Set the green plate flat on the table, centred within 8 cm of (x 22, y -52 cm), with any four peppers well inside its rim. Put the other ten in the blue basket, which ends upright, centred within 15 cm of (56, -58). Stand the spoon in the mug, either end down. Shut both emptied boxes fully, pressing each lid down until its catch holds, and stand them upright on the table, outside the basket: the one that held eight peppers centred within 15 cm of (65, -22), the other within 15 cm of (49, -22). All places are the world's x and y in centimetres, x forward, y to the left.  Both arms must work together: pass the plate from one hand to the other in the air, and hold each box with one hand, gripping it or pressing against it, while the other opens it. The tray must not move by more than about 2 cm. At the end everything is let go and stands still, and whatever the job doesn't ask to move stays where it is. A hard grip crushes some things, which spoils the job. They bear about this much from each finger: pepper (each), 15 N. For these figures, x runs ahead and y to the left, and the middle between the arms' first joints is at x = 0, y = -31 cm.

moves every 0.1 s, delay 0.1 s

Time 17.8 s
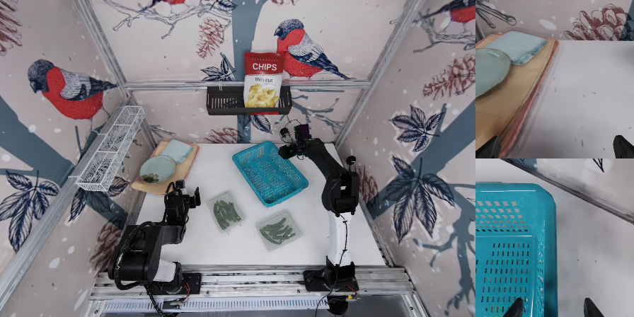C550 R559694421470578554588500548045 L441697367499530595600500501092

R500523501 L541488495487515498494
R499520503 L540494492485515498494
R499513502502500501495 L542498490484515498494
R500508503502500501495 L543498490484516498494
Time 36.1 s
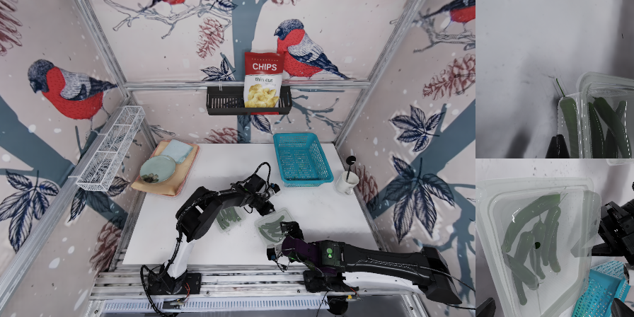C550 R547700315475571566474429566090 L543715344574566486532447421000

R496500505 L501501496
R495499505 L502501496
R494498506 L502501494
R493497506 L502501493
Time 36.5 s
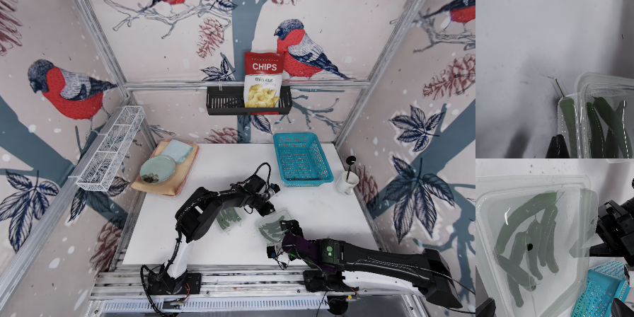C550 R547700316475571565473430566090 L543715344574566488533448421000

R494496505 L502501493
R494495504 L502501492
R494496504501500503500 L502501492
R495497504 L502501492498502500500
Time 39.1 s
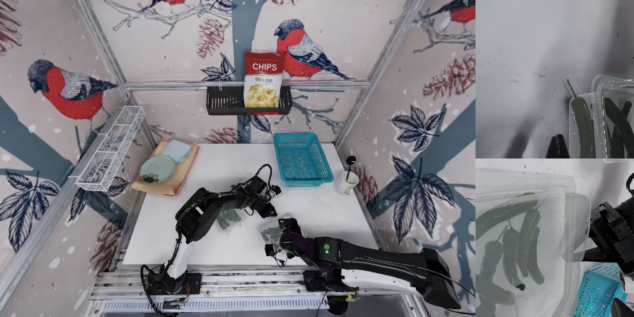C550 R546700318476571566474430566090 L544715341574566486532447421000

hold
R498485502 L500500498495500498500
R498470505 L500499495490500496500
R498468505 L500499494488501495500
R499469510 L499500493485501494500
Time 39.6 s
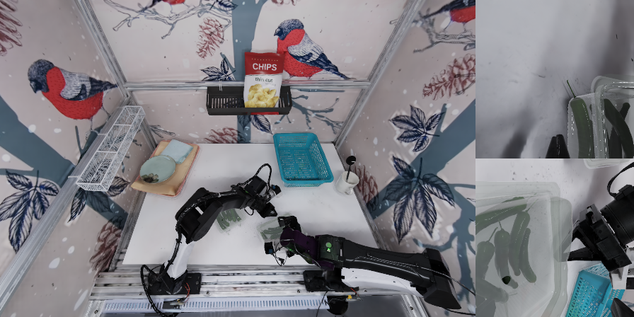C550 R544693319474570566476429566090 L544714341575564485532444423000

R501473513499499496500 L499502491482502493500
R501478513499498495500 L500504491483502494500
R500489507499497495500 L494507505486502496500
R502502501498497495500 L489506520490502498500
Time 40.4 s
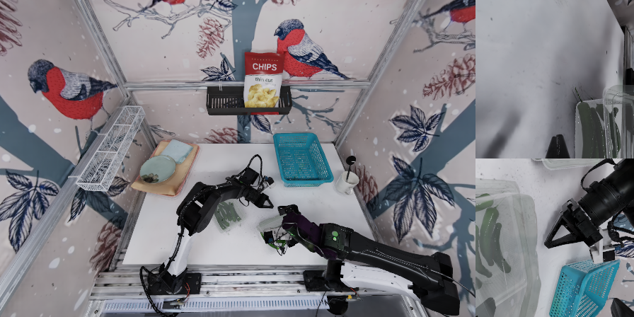C550 R543681324474571566475429566090 L541712351580556479530432433000

R490482526 L485507520495504500500
R489488530499497497500 L483507522494504500500
R489492529499497497500 L487506519495504500500
R484495532500496498500 L490507508495504500500
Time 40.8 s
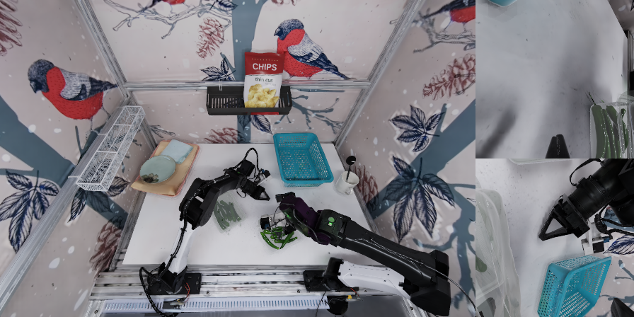C550 R540674335477572566476430568090 L536712363580556479530433432000

R481497535501496500500 L494508494494505500500
R482498534501496500500 L498507490494505499500
R482501536501497501500 L501507491495504499500
R481504538502496501500 L502506492495504498500
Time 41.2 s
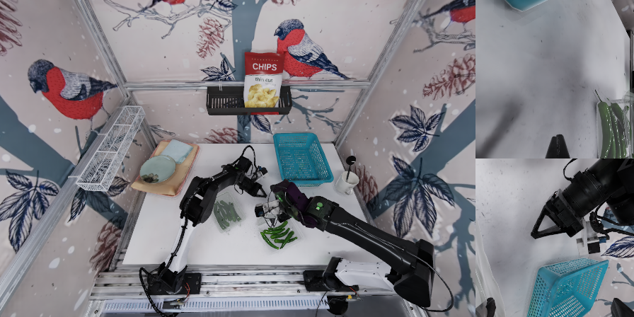C550 R537674343478573565474431568090 L534712364579557478530432433000

R482505535502497502500 L502505493496503498500
R493490508500496501495 L490486495499505498500
R504471480497496502495 L478464496503506497500
R510474471492496501494 L470453498507507496500
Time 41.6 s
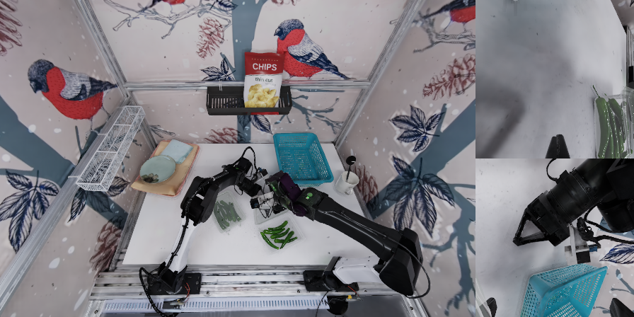C550 R534673350477573564474432569085 L533712362578555472526430434000

R514488469487496500494 L464447501509506495500
R515509472482497498494 L465444500511507494500
R518529470479497496494 L463452498512509493500
R522535469480497497494 L460463495512510493500
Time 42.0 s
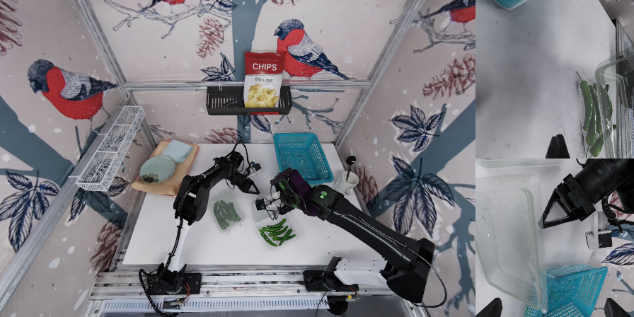C550 R537669342474580555472440575077 L522700364579554473519436426000

R524538467481497498494 L455471493512510494500
R519532473486498498494 L468477493509508495500
R518532474487497498494 L468478493510508495500
R518534473487497498494 L467478493512509494500
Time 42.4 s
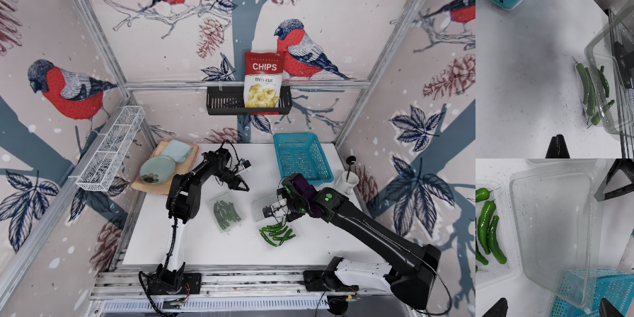C550 R543675336475586545471449581069 L511698365579554472513440421000

R524541469485497498494 L460479493513510493500
R518532475488497498494 L467479495511508494500
R514526480487496499494 L468481495511508494500
R510521484487496499494 L472485492510508495500
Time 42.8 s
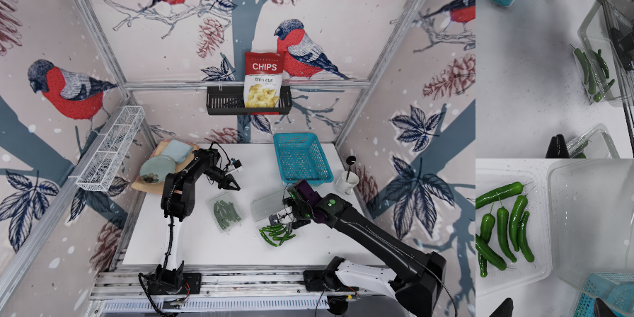C550 R549684329475590535471459586059 L499695365580553472503450414000

R511522484486496499494 L472489491508508495500
R510523483486495498494 L473491492507507496500
R509522483486495497494 L476493493505506497500
R507520484488496497494 L482495493503505499500
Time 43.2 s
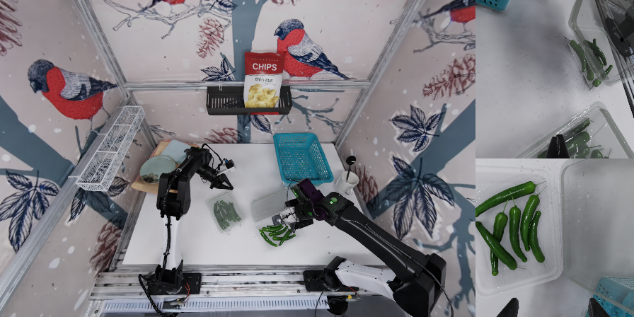C550 R551686328474593527470466589050 L491694365581552472495459409000

R508520484485495497494 L489497492501504500500
R509519485483496498494 L493500492499503501500
R510519486480496498494 L495501493497502502500
R506513487483495499494 L495501494496501502500
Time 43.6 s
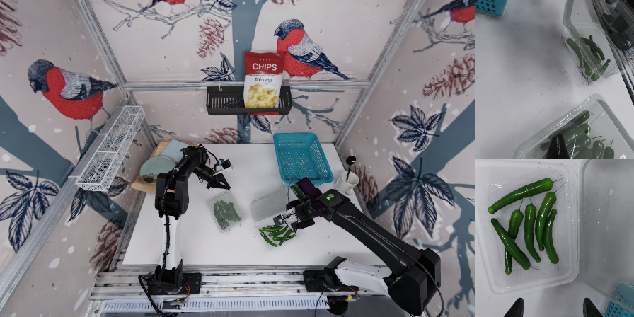C550 R553690326476596517469476592043 L490693364581551472491463408000

R505508488481494500494 L495501494496500503500
R506508487477494500494 L495502494496500503500
R506508487479495500494 L496502495496500503500
R504507485485495500494 L497502496497500502500
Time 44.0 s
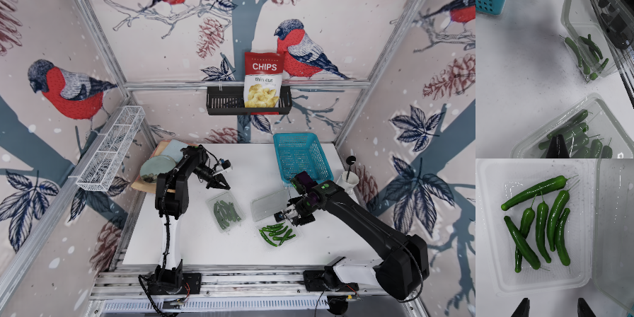C550 R555692327478597500467493594033 L489693363580551470491461408000

R502503483490495501494 L498501497
R501501486493496501495 L499501499
R501502489494497501500
R501502490494498501500
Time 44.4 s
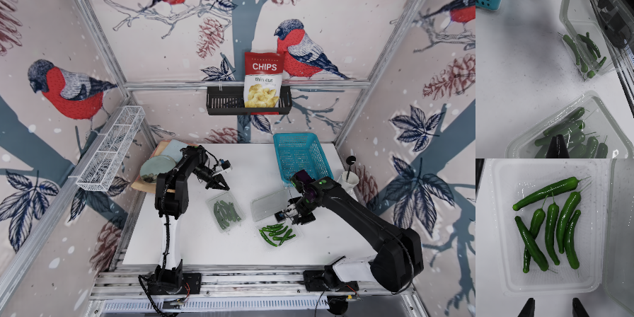C550 R555693326477597495465496594026 L489693363580552469491460409000

R501502492495499501500
R501502494496499500500
R501502496
R501502498
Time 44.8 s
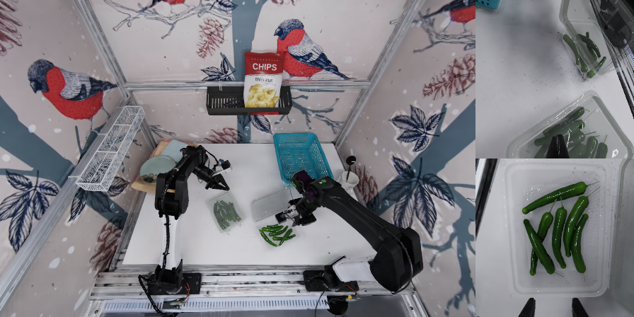C550 R555693323477597491463500593026 L489693363580552469491460409000

hold
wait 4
R496504499500508501500
R491507497501516502500
R487510496501522502500
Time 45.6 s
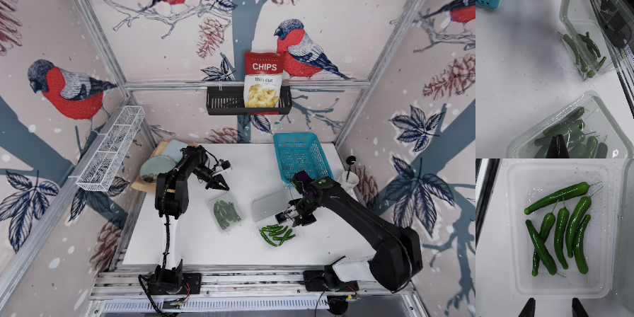C550 R555693323477597490466501594026 L489693363580552469491459409000

R484508496503526503500
R481507500504528504500
R482507501505529505500
R482508503505530504500
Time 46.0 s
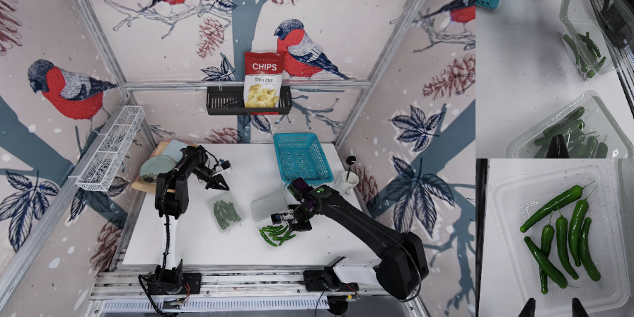C550 R551697319473596495490502600026 L489693363580552469491459409000

R482507504505530504500
R482507505506531504500
R482506507506531504500
R483506507506532504500
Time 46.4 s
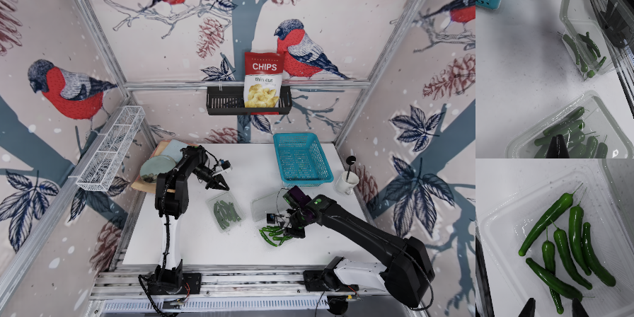C550 R547701316473596503516502599026 L489693363580552469491459409000

R482505508507532505500
R482506507507532505500
R482505508507532506500
R482504509508533506500
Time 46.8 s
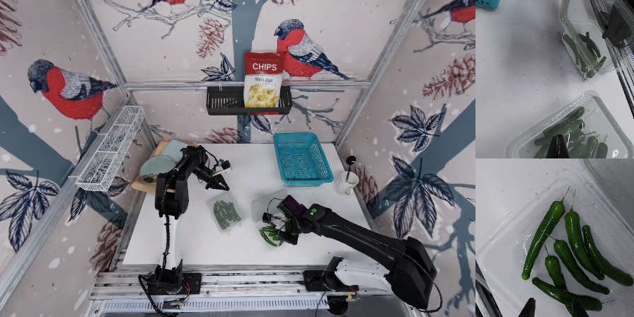C550 R543705315474596511541500591026 L489693363580552469491459409000

R482504509508533506500
R481504508508533507500
R482504509507533507500
R482508509507533506500
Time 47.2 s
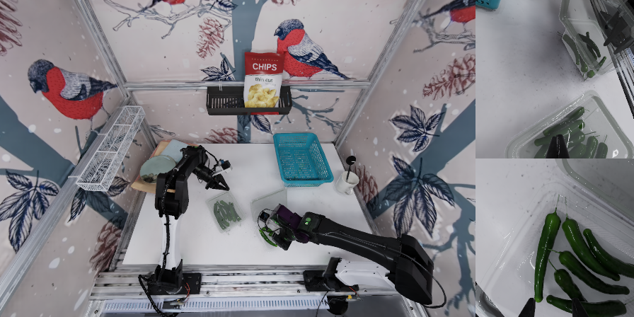C550 R539707313476595519561500579026 L489693363580552469491459409000

R482510508507533506500
R486513509507526506500
R490512510507520506500
R493510511507514506500
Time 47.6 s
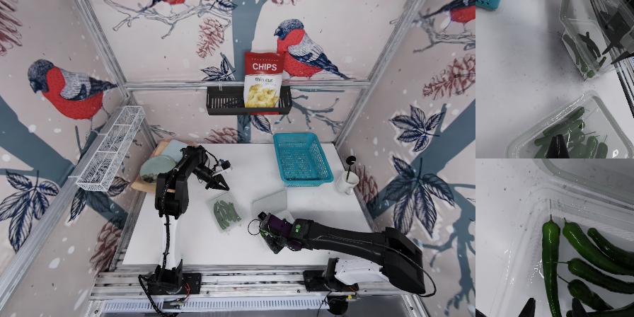C550 R535712312481595525578499562026 L489693363580552469491459409000

R491508510507510505500
R491506509507507505500
R491506508507506505500
R492505508507505504500
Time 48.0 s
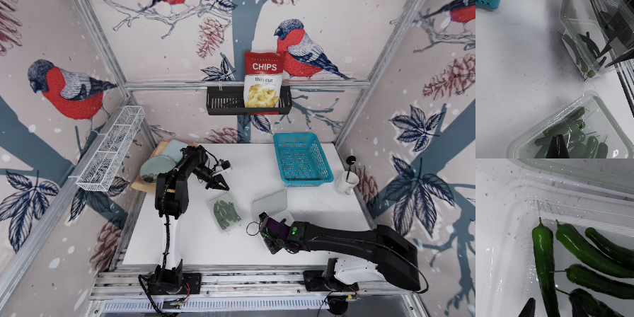C550 R535716313482594528583499555026 L489693363580552469491459409000

R492506507506504504500
R492504507506504504500
R494502506506503503500
R494500506506502503500
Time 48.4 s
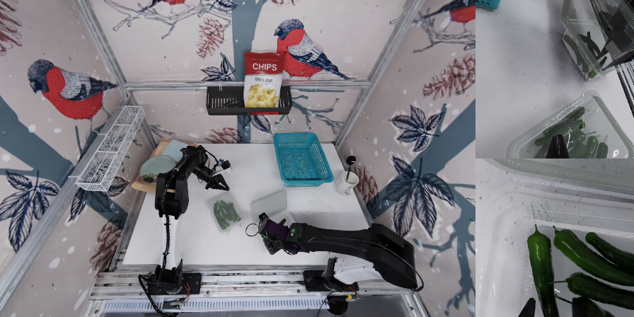C550 R534718313482594529585500553026 L489693363580552469491460409000

R495499506506502502500
R496499506505502502500
R496498505505502502500
R497498505504502502500
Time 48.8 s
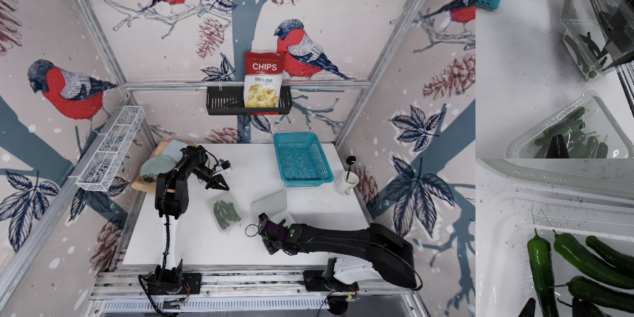C550 R533718314482593531585500552026 L489693363580552469491460409000

R497498504503501502500
R498498503
R499499501
hold
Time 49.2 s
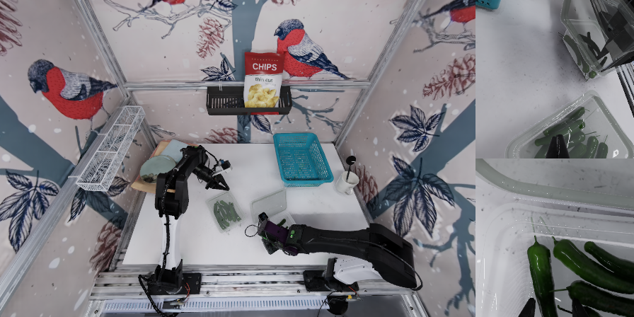C550 R533718315481592534586499551026 L489693363580552469491460409000

R499504499
R498509498
R497513498
R497516498
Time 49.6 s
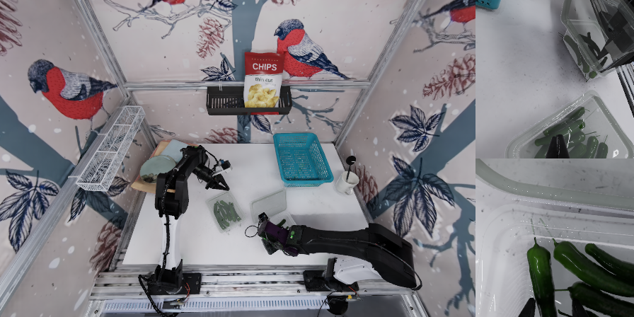C550 R532719315480592534586500551026 L489693363580552469491460409000

R499513497499500499495
R501509497499500498495
R502506497499500498495
R503506497498499498495
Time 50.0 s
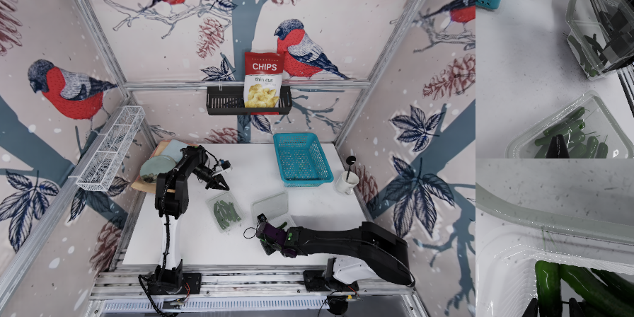C550 R531721315479591536586500551021 L489693363580552469491460409000

R504506496498499498495
R505506496498499498495
R505506496498499497495
R505506496497499497495
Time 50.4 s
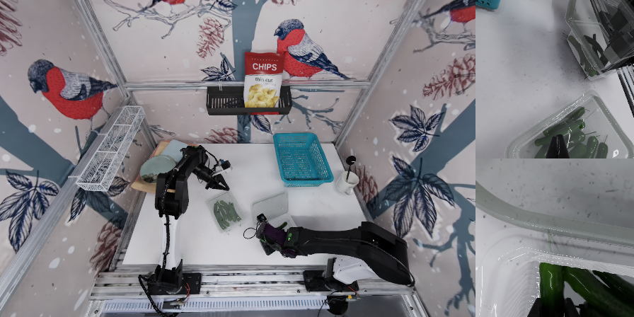C550 R530721315478591536586500551013 L489693363580552469491460409000

R505506496497499497500
R505506496497499497500
R505506496498500497500
R506505496498500497500
R506505496498500497500
R506506496497499497500
R505506496497499497500
R506506496497499497500
R505506496498499497500
R506505496498500497500
R506505496498500497500
R506506496498500497500
R506506496497499497500
R505506496497499497500
R505492496497499497500
R505479496498500497500
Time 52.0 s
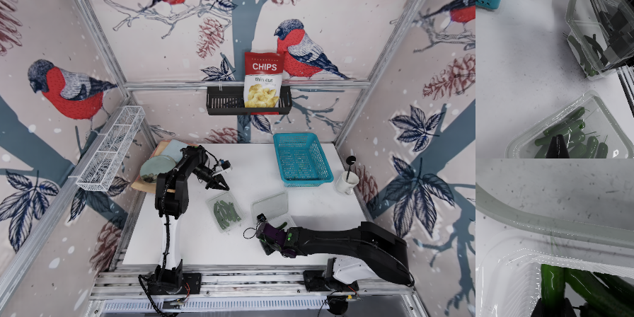C550 R530721315478591537586500551011 L489693363580552469491460409000

R504463497
R501448499
R495434502501500503500
R495430502501500503500
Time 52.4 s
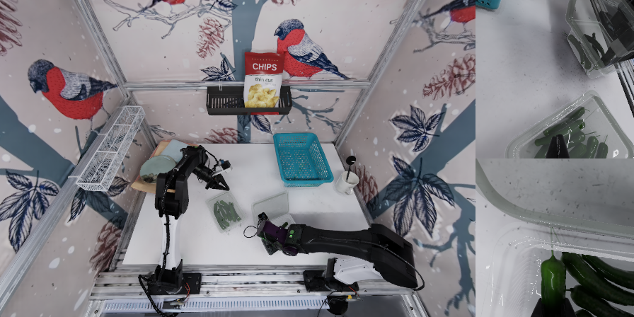C550 R532711314482592534586498551011 L489693363580552469491460409000

R499449500
R502470499
R504485498
R500487499
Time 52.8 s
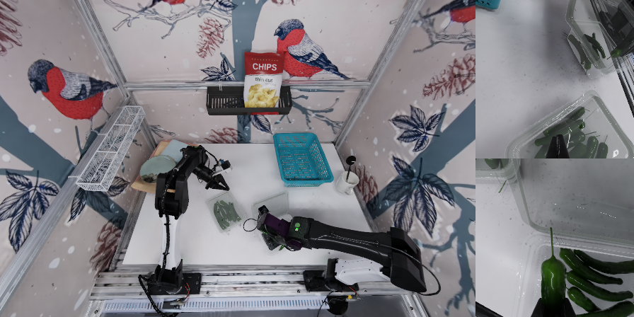C550 R532702314483593533586497551011 L489693363580552469491460409000

R495485502502500504500
R493485503502500505500
R492485503503500506500
R493487503502500505500
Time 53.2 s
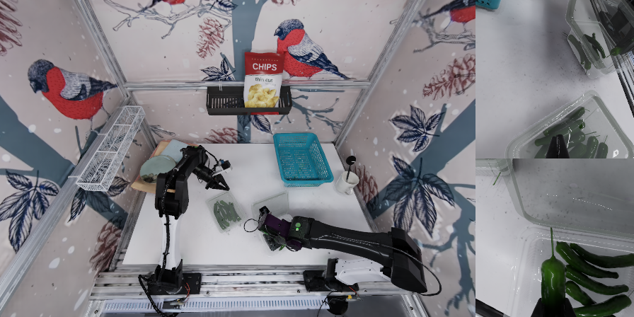C550 R533701314484593533586497551011 L489693363580552469491460409000

R495492502502500503500
R497497501
hold
hold
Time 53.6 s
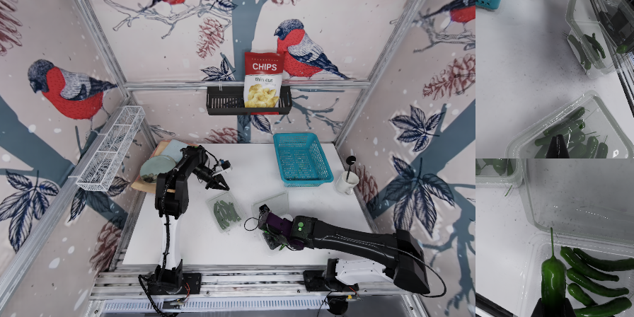C550 R532698314480592534586499552011 L489693363580552469491460409000

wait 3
R509481506500500501500
R518461511499500502500
R526443515498500503500
R531438514497499503500
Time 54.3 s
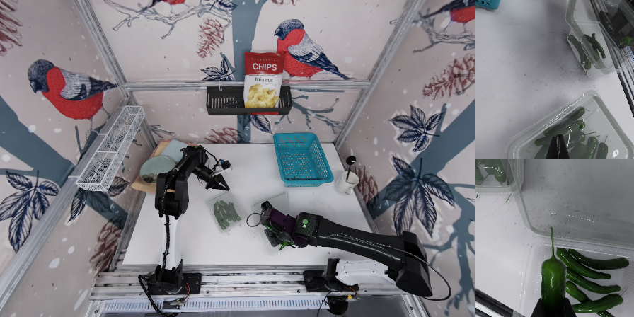C550 R534688318477590536587503549011 L489693363580552469491459409000

R535444508495496500500
R536450504493494497500
R536453506492494497500
R536455508492493498500
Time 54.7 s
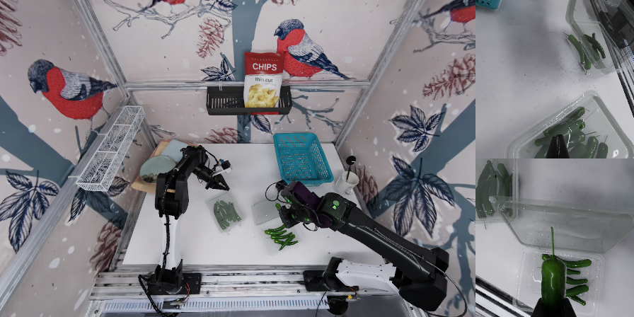C550 R542668325473589537588507547011 L489693363580552469491459409000

R532477515491493498500
R527498519491492498500
R521511522490491499500
R515515526492491501500
